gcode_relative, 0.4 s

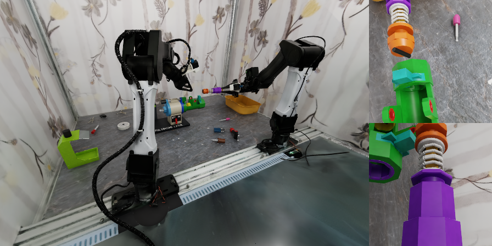R 374 -247 173, 56 81 -17, 39 -7 92, 16. L 355 -19 218, 3 -74 -67, -95 18 -25, 34. Camera -328 326 430, 80 -37 -48, -42 -91 0

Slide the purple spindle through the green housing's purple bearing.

T1 G91 G1 X11.8 Y-20.4 Z-16.8 A-2.9 B-2.9 C-0.8 S0.0
T2 G91 G1 X18.3 Y-17.7 Z-12.9 A2.9 B4.7 C4.1 S33.7
